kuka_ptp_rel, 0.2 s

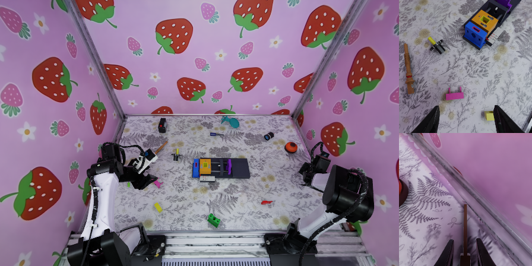R joints -29 96 32 23 9 7, 329 -518 34, 58 -49 -65, -64 -77 1, 26. L joints 17 64 54 -63 39 63, 238 270 183, 41 -53 -74, -79 -61 1, 64. Camera -123 66 883, 64 0 -77, -1 -100 0

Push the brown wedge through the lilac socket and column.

R: PTP_REL {A1 0.46, A2 -4.64, A3 -1.61, A4 -3.21, A5 0.49, A6 0.22}
R: GRIP(27.1)
L: GRIP(64.2)
